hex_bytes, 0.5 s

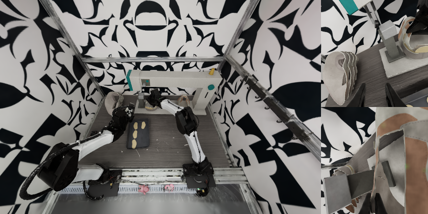R -105 678 621, -51 61 60, 58 76 -28, 5. L -240 620 460, -1 33 94, 88 44 -15, 28. Camera 802, 0 78 62, 100 -1 0

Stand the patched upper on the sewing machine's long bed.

7F380680580D7F87EFFFF8086089D08AC66B57EB37
